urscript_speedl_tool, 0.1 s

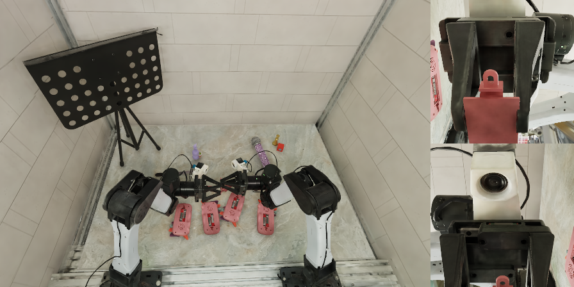R 56 765 423, -100 1 -3, 1 100 -2, 24. L 33 758 393, 100 0 1, 0 -100 2, 52. Camera 902, 2 78 63, 100 -3 0

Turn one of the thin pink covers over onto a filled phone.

speedl(in_tool([0.000, 0.000, 0.000, 0.00, 0.00, 0.00]), a=5) # right
rq_move(216) # right
speedl(in_tool([0.003, 0.003, -0.003, 0.00, 0.00, 0.00]), a=5) # left
rq_move(102) # left
